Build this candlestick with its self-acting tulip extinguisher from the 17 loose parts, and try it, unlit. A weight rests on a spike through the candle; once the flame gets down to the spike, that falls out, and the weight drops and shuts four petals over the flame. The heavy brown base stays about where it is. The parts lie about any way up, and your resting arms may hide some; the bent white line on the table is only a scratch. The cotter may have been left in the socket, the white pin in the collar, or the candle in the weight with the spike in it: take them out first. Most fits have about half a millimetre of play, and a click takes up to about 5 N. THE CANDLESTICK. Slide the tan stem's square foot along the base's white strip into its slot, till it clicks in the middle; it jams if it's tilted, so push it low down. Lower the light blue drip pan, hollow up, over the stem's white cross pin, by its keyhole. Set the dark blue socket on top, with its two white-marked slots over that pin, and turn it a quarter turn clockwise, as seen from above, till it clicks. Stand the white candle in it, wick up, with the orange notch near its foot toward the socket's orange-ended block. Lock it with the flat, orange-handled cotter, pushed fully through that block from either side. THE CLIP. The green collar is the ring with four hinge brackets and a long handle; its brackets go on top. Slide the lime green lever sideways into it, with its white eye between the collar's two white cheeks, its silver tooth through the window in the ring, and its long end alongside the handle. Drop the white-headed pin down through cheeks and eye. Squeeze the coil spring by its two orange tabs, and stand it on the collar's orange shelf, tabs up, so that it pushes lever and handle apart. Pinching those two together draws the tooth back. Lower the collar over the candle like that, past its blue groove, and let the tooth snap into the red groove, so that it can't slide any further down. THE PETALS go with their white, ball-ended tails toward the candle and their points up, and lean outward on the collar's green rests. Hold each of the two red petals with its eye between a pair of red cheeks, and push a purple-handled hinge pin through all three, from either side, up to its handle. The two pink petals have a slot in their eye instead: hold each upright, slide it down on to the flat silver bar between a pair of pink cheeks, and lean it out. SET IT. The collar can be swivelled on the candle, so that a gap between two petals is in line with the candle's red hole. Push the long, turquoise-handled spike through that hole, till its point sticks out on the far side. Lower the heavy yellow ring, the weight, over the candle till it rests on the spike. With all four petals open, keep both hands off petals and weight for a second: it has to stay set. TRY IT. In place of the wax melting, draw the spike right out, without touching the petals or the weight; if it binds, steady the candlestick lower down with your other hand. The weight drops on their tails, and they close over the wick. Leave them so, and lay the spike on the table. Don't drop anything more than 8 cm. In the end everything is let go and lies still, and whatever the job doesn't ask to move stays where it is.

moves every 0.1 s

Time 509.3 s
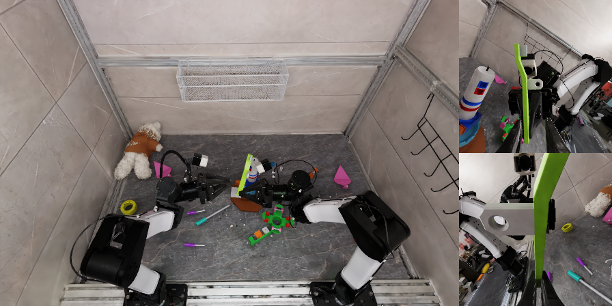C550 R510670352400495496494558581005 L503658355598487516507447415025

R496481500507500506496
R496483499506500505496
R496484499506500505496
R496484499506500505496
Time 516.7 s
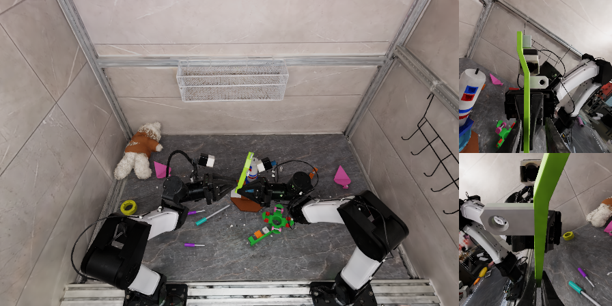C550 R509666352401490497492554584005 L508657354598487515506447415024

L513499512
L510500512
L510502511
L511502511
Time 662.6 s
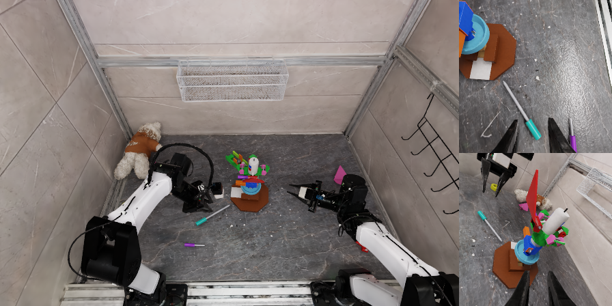C550 R554671356413520546530448580021 L485690347559581497497499400030

R521514488482514499500 L463532471500500522500
R522515487482514500500 L463532470500500522506
R522516488481514500500 L463532470500500522506
R522517487481514500500 L463532469500500522500
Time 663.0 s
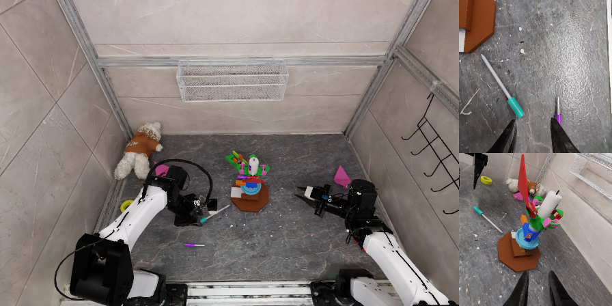C550 R560672354421527555541457581022 L476698338544590499498499400036

R521516487481514500505 L463531470500500522500
R522514486482514500505 L462531471500500522500
R521512487483514500500 L463530472500499522500
R524510486483516500500 L471532479500499518500
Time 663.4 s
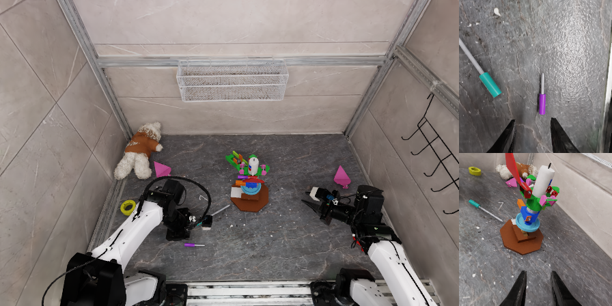C550 R567676351429537561552469579026 L467706329529596499499499400036

R527507484482518500500 L480533487500500514500
R530505483481519500505 L487526495500500510500
R531506482480520500505 L492516499501500507500
R530508481479519500505 L494509501501500505500
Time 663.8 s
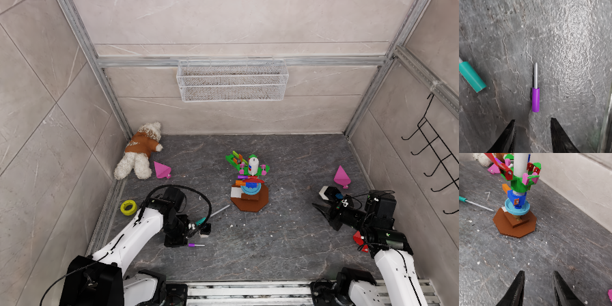C550 R577677348443547568568480571031 L464711327523597500499500400036

R529510479479519500500 L494508499500500505500
R528509478479519500500 L494509497499500505500
R528508477480519500500 L494509496498500505500
R528507477480519500505 L495507496498500504500
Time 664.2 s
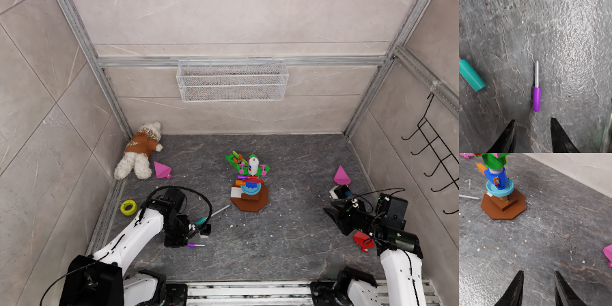C550 R587679344458560568581491557033 L464712327521598500499501400036

R528508477480519500505 L497504498499500503500
R527509477479519501505 L498503499
R527509477479519501500 L499502499
R527509477480519501500
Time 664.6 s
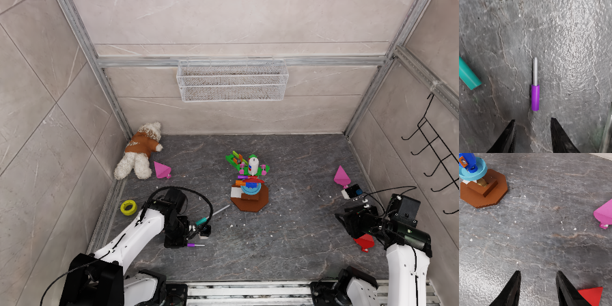C550 R596682339471571564591499542038 L463713327519598500499500400036

R527508477480519500500
R526512477481519500505
R526515477481520500505
R527521477481520500505
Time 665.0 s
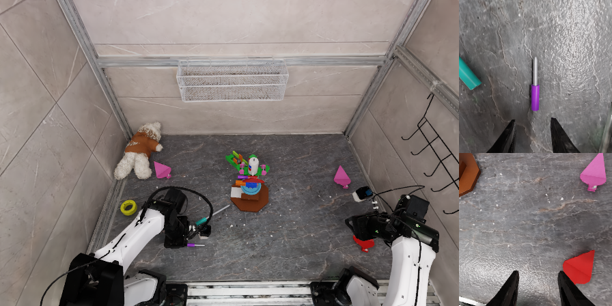C550 R607686334486584553598504520043 L463713326518598500499500400036

R528525478481520500500
R529528479481520500500
R528531478481520500500
R528533478482520499500
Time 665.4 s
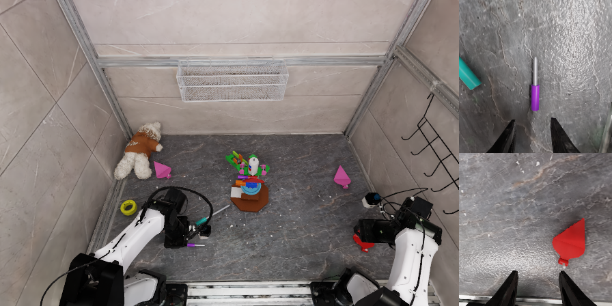C550 R616695329495592538600506498044 L463713326518598500499500400036

R528532479483520498500
R520522485488514498500
R519519487489513498500
R517516488491512498500
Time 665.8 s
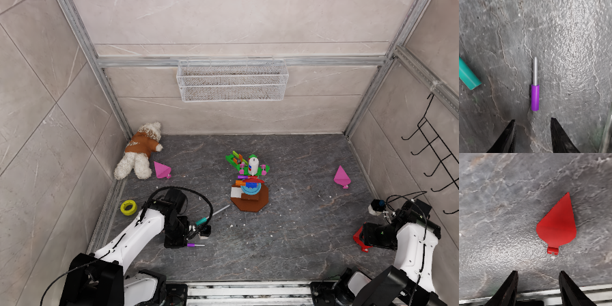C550 R624703325501597524598504482044 L463713326518598500499500400036

R516518488491512499500
R512516488492510500500
R508514491494507500500
R505513494496505500500
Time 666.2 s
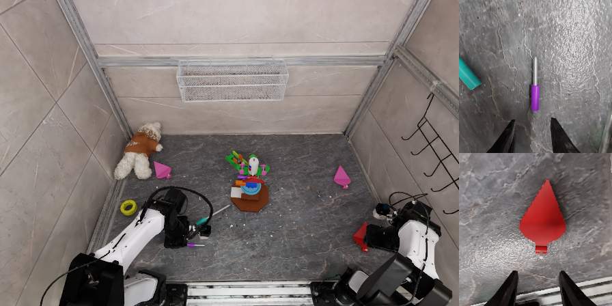C550 R628708323504598517596501473044 L463713326518598500499500400036

R502513495497503500500
R500512495497503501500
R500511495498502501500
R500510495498502501500
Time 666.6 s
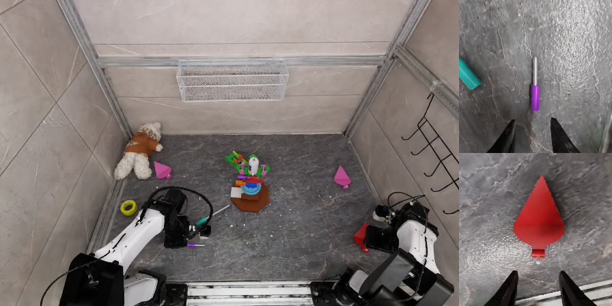C550 R629711322505599516596500471044 L463713326518598500499500400036

R499510495498502501500
R499507496
R498505496
R497503496
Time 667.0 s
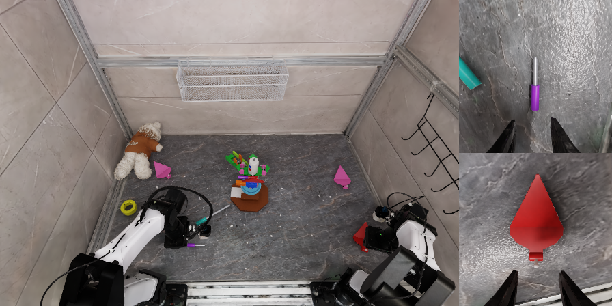C550 R630712323506599515595499470044 L463713326518598500499500400036

R496503495
R496503494
R496502495
R497501496
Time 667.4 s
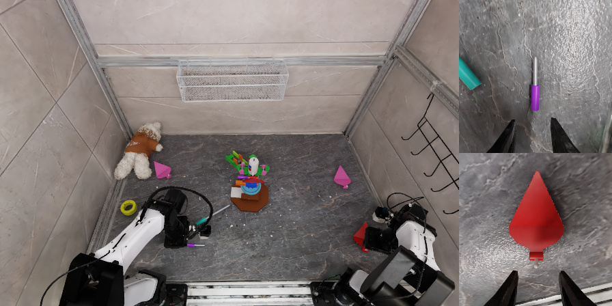C550 R630713322505599515595500469044 L463713326518598500499500400036

R497501497
R497500497
R498500498
hold
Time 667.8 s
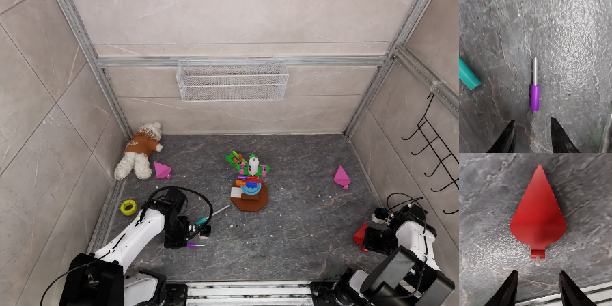C550 R629713321504599514595500469044 L463713326519598500499500400036

hold
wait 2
L501508500
L502515500
L502518500
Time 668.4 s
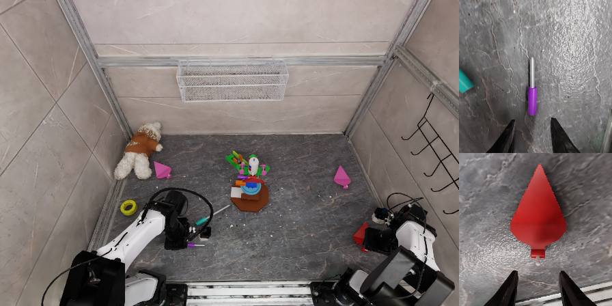C550 R629713321504599514595500469044 L463716325518598498499498400036

L504516503
L504511506
L504509506
L503505505
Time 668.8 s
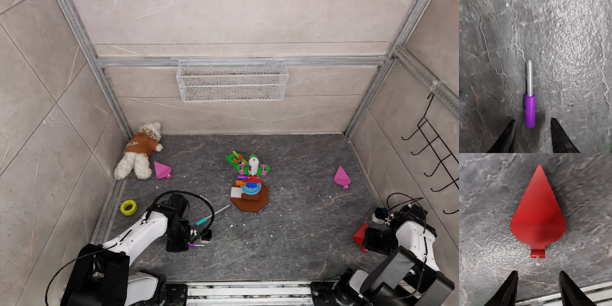C550 R629713321504599514595500469044 L463721325518598498498499400036

L503505504
L503506504
L503509503
L503508503
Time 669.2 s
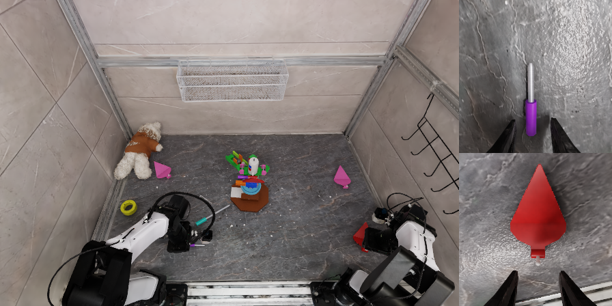C550 R629713321504599514595500469044 L464723325518598499498499400036

L502505503
L502501504
L502500503
L501500502
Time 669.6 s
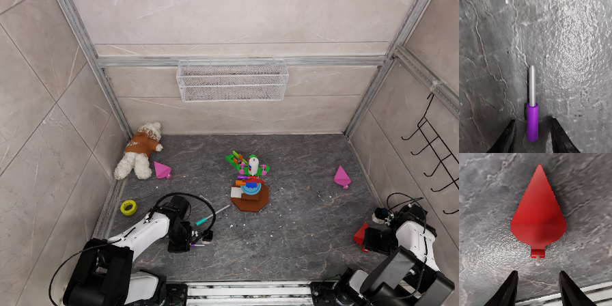C550 R629713321504599514595500469044 L464724326519598499498500400036

hold
hold
hold
hold
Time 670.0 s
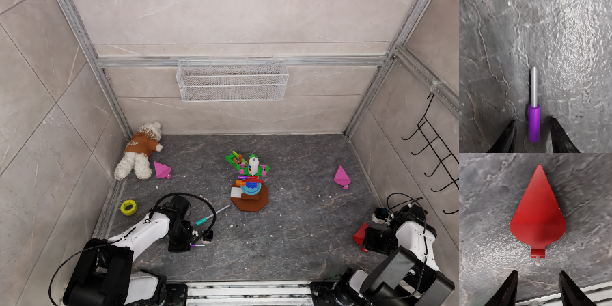C550 R629713321504599514595500469044 L464724326519598500499500400036

hold
hold
L500500500499500500464
L500500500499500500464
L500500500499500500485
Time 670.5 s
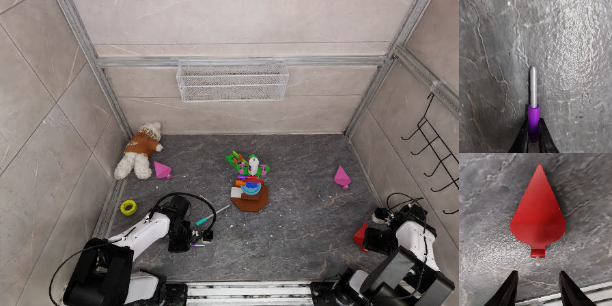C550 R629713321504599514595500469044 L464724326519598500499500400010

L500500500500500500491
L500500500500500500491
L500500500500500500491
R500508501
R501515501
R501518502
R502517504
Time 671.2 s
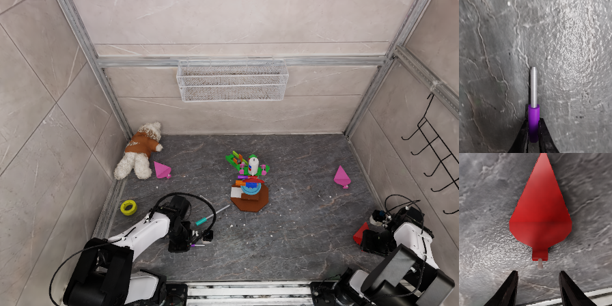C550 R628717320503599513595501469044 L464724326519598500499500400010

R504514506
R505512506
R504509505
R503509505
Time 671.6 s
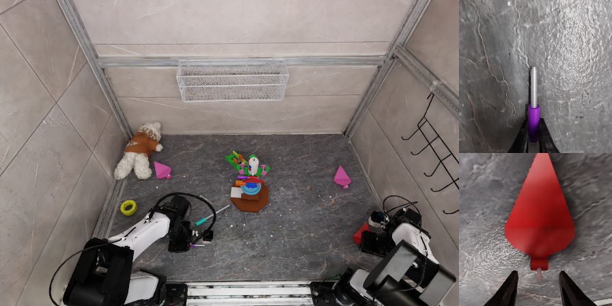C550 R629720321504599513595501469044 L464724326519598500499500400010

R503510504
R502511504
R502511504
R502507504
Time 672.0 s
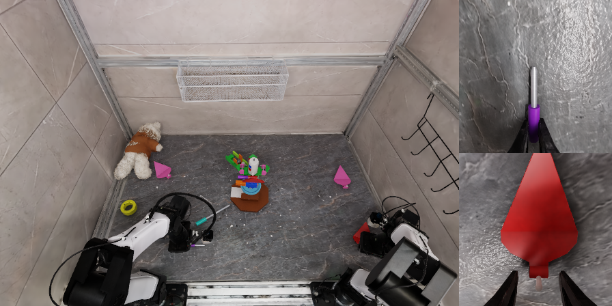C550 R629722321504599513595501469044 L464724326519598500499500400010

R502505503
R501503503
R500503502
R500503502
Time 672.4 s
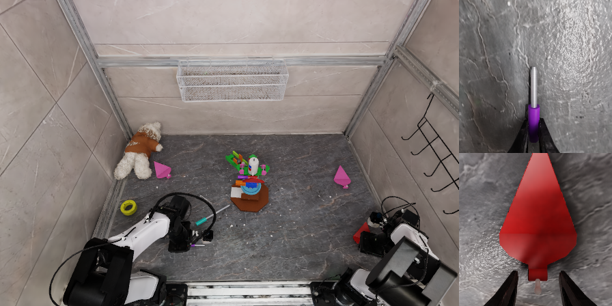C550 R629722322504599514595500469044 L464724326519598500499500400010

R500503502
R500503501
R500502501
hold
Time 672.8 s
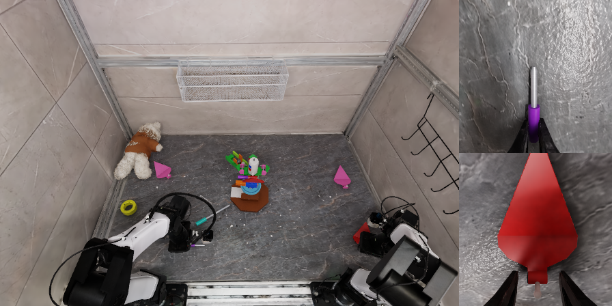C550 R629723322504599514595500468044 L464724326519598500499500400010

hold
hold
R500500500499500500463
R500500500499500500463
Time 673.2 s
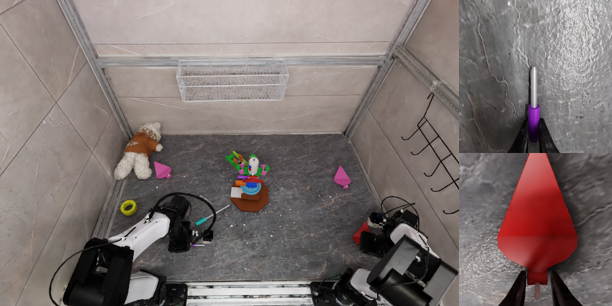C550 R629723322504599514595500468027 L464724326519598500499500400010

R500500500499500500481
R500499500499500500489
R500499501500500500489
R500499500500500500489
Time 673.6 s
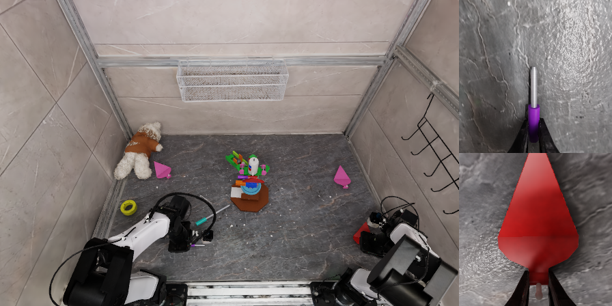C550 R629723322504599514595500468020 L464724326519598500499500400010

R500488501 L500488500
R499477501 L500476500
R492469511502494499490 L506474500500494500491
R485465521504490497490 L511477500502488499491
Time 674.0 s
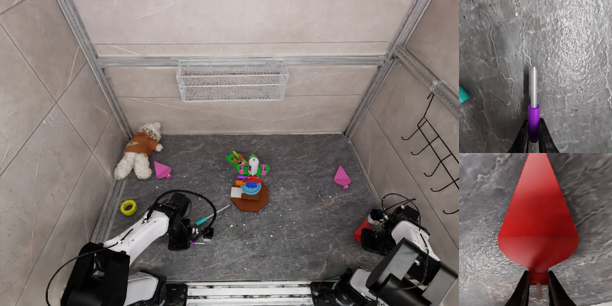C550 R628718324504599514596500472020 L466719327519598500501500400010

R479469525504487497490 L513485496501484499491
R476472525504488498490 L511490496501481499491
R477474525505488498490 L511493499502479499491
R478474527506488497490 L511495500502478499491
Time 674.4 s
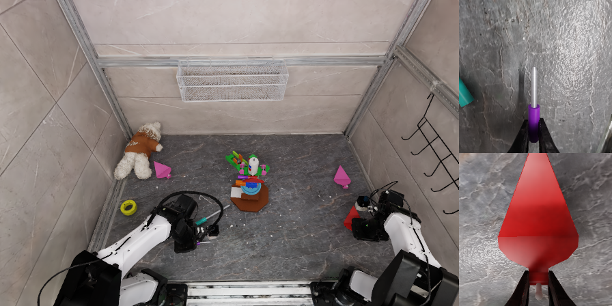C550 R620712332503598518599499487020 L470716325521598503513500401010

R478473529507488497490 L511496501503478500491
R478473531507488496490 L511497502503477500491
R480473531507488496490 L511496504504477499491
R480473531507488496490 L511496506505476499491
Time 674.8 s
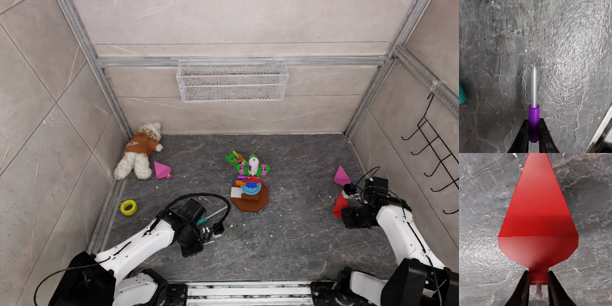C550 R612704342502597525600496505020 L474716323520598505530499405010

R480474531506488497490 L511496506505476499491
R480475531506488497490 L511496506505477499491
R480475532506488497490 L511495507506477498491
R479474532507487496490 L512495508506476498491
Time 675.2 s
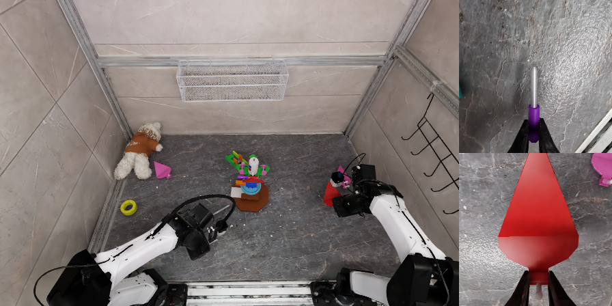C550 R603697352500595531597493521020 L479715322518598511549500413010

R479474532507487496490 L512494508507477498491
R479474532507486496490 L513494509507476498491
R480473533507485496490 L513493510507476498491
R480474532507484495490 L514493511507476498491
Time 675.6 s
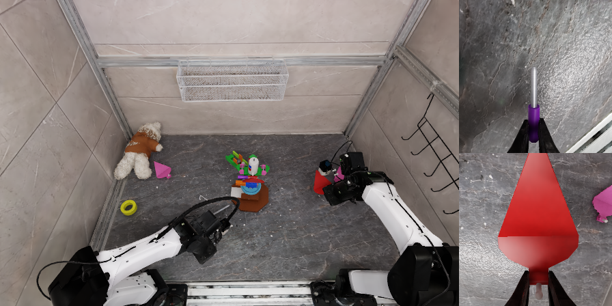C550 R595691362498593536593489535020 L483716320515598515564502423010

R480474531508484495490 L518491512507474497491
R480475530507484495490 L522488513508471496491
R488481522506489497490 L524487513509469496491
R495487513504493498490 L524487513509467496491
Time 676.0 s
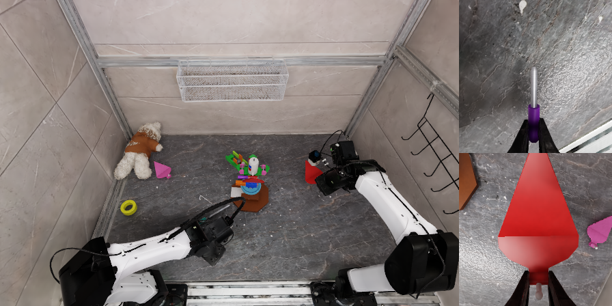C550 R588685370496592540587484546020 L488715319511597520579503439010

R501492505503497498490 L522489516508466496491
R501492505503498499490 L520490519508465496491
R501492505503498499490 L516492523506466497491
R501493505503498499490 L514493525505466497491
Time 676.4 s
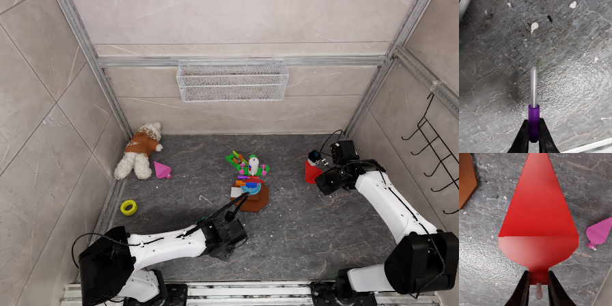C550 R588685370496592540587484547020 L495714322506597524594502466010

R501493504503498499490 L513494526504467498491
R501495503 L511495526503468498491
R501496503 L510496526503469499491
R501496502 L509497526502469499491
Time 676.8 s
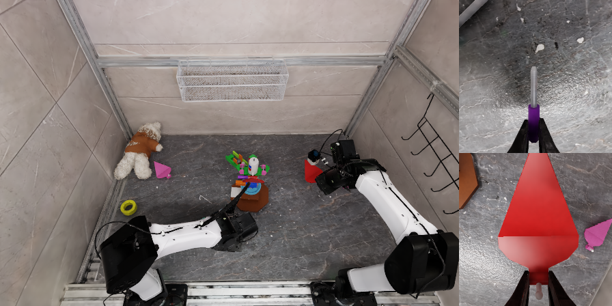C550 R588684371496591541585483549020 L501715327501597523600500494010

R501497502 L508497526502469500491
R501497502 L508497525502470500491
R501498501 L507498524501470500491
R500498501 L506498523501470501491
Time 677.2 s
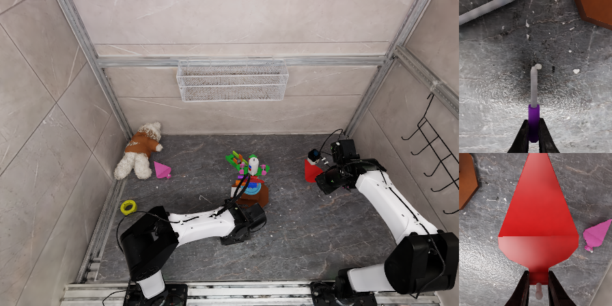C550 R588684371495591541585482549020 L506716333497598521598499522010

R500498501 L505499523500470501491
L505499521499470501491
L505500519499471501491
L504500516498473501491
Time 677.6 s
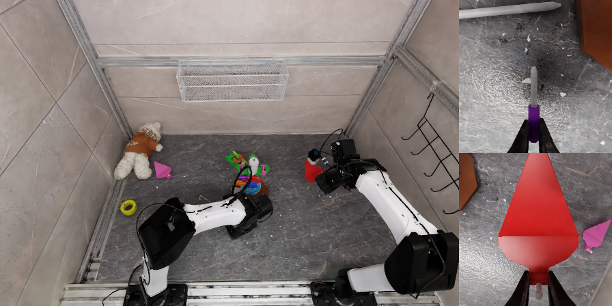C550 R588684371495591541585482549020 L510716339493598518588498548010

L501500512498478502491
L496503508499485502491
L494505505500490503491
L493507504500493503491
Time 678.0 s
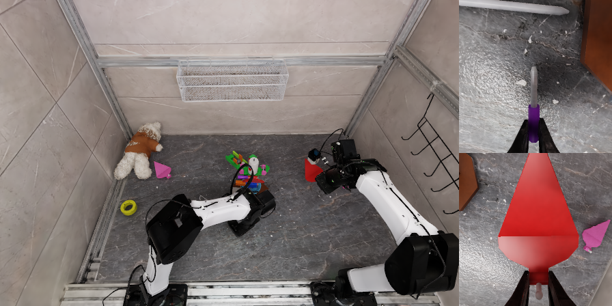C550 R588684371495591542585482549020 L512717340491598515580498560010

L494509504500494503491
L495509505500495503491
L496509507501495502491
L496506507501497502491
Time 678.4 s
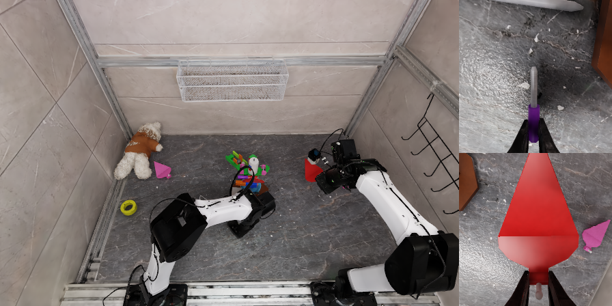C550 R588684371495591542585482549020 L511720340489599513578500563010

L497503507502497501491
L496501506
L496501506
L495501505
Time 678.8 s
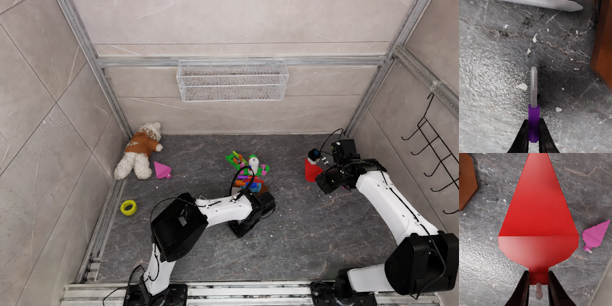C550 R588684371495591542585482549020 L512721341490599513577500564010

L495500505
L495501504
L496501504
L497501503
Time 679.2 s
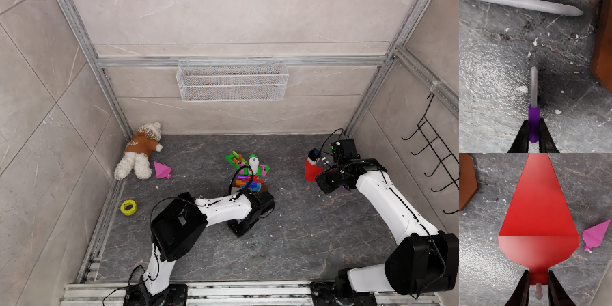C550 R588684371495591542585482549020 L511721341489599513576500565010

L497500502
L498500502
L498499501
hold
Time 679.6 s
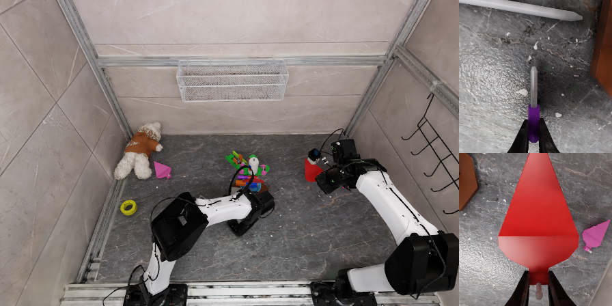C550 R588684371495591542585482549020 L510721342488598514576500565010

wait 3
L500503499
L500506499499501500491
L500506499
L501509499498501499491
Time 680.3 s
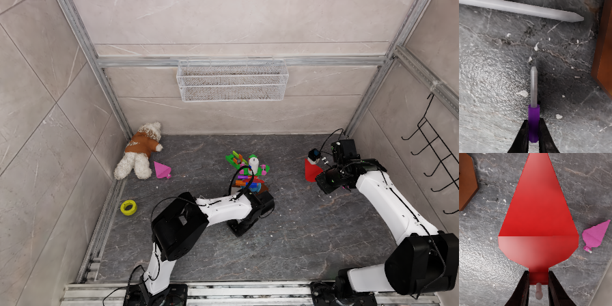C550 R588684371495591542585482549020 L510721342488598514576500565010

L501511499
L502510498
L503507498
L504504498
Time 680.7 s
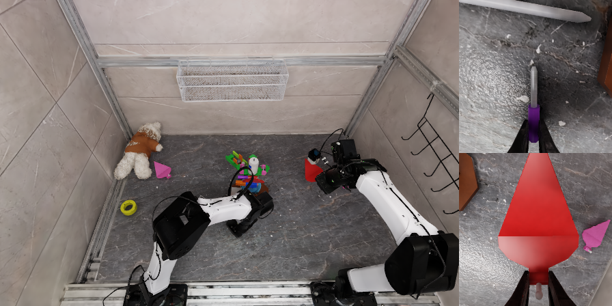C550 R588684371495591542585482549020 L510723342487598514576501565010

L504503498
L503503498
L503503497
L503503497
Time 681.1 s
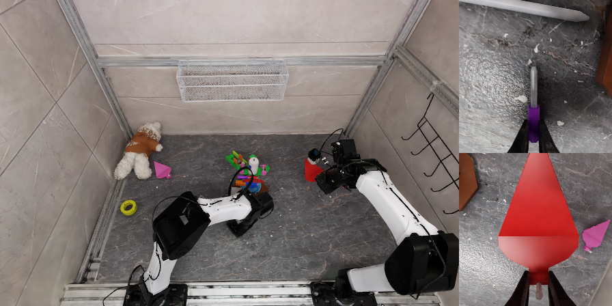C550 R588684371495591542585482549020 L510723342488598514576500565010

L502503497
L501502498
hold
hold
